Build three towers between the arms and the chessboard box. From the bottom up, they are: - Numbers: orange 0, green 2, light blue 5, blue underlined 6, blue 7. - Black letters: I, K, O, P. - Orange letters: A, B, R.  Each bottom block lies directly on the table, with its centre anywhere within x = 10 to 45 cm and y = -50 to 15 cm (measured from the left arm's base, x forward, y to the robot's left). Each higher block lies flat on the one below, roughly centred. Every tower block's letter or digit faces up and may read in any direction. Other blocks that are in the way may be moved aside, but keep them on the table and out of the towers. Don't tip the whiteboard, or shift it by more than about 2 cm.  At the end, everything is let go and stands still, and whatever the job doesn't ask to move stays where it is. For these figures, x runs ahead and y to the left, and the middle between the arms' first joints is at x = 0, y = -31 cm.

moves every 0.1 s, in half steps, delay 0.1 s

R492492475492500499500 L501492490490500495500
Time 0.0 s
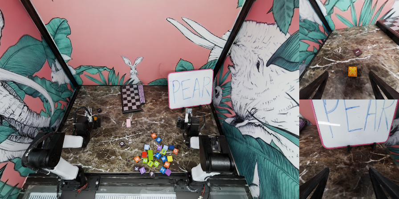C552 R561708373507545589600494496093 L397709372480544587597518513093

R483484450486500501500 L502484480479500488500
R461466406480498500500 L496470457462498480500
R442460374476496502500 L489462443448498477500
R434468353468496503500 L486476420430498475500
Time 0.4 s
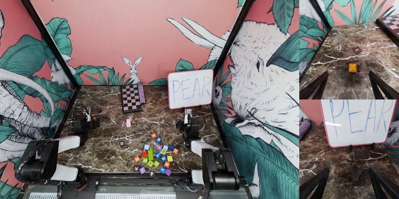C552 R556700366504545589600494498093 L396704369482552583598515512093

R439484343458500502500 L488504398414498472500
R447512336448504499500 L493526383400500470500
R456516335446506495500 L494530373394500470500
R461514340451504489500 L497514387408500473500
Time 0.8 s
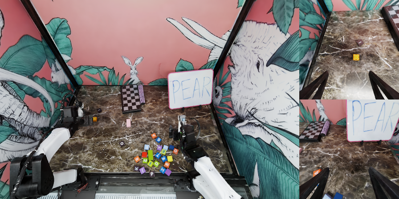C552 R540690345493552585600498510093 L392697361487577562599507512093

R467510344455504484500 L495500401422500476500
R466506350462504482500 L499490430447502483500
R465504358465506485500 L498484456467502489500
R468498378475510490500 L502490474483504492500
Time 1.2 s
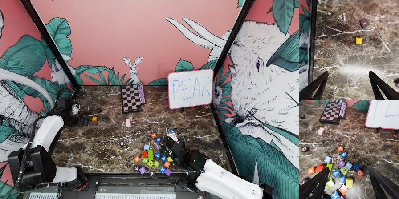C552 R521690315481572567596499529093 L389695352495594533599501513093

R469490401482514500500 L501492486490502495500
R484488436492514503500 L503502488492502497500
R493492463498510502500 L501506490494502497500
R509490491502510500500 L501506492
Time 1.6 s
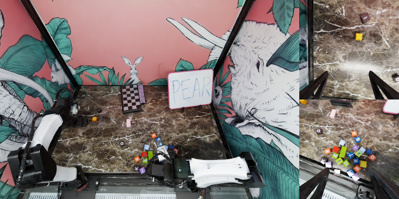C552 R513691300480579558595501532093 L389695350496595530599500513093

R514488503504508498500 L501504494
R513486509506506497500 L501504494
R513484509506504497500 L501504494
R513484509506504497500 L501504494
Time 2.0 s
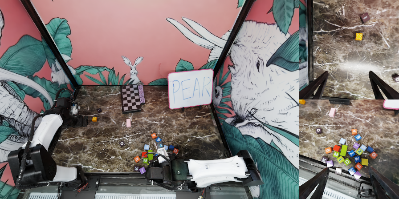C552 R513692299481579558595501530093 L389696350496595530599500513093

R513484509506504497500 L501504494
R511486509506504497500 L501504494
R509492507506502497500 L501502494
R506496505 L502500496
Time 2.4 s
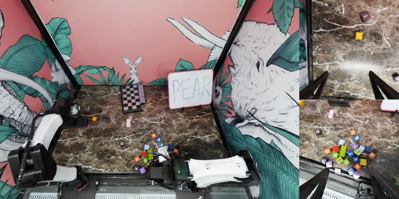C552 R514690300482579559596500528093 L389696350497596529599499512093

hold
hold
hold
hold
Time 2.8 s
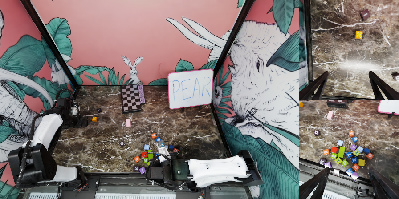C552 R514690301484578561596498528093 L389696349497596528599499512093

hold
R500514498484480496460
R502526498471462493460
R531552517453436485472
R554580527442410476492
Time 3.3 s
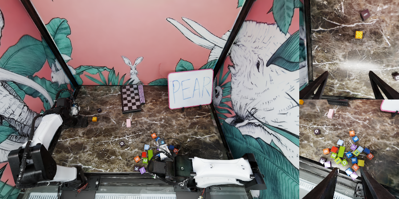C552 R518691304482583552595500532050 L389696349497596528599499512093

R573594539438388460500
R574596545432366453500
R577596556433362449500
R584592566437364450500
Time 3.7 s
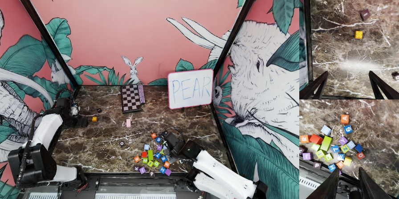C552 R531702312493597525582491556046 L389696349497596528599499512093

R566570565451386467500
R543556558467410483500
R516542526482436500500
R491526491493460509500
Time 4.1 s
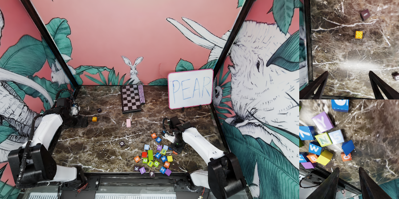C552 R541712320507600501558495581046 L389696349497596528599499512093

R485516485497476512500
R488514481495486510500
R487510485495490510500
R487508485497494510500
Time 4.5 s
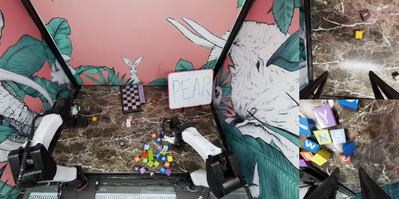C552 R542713321507600502548495587046 L389696349497596528599499512093

R487508485495494510500
R487508485495496510500
R489506487495496510500
R491502491497498508500
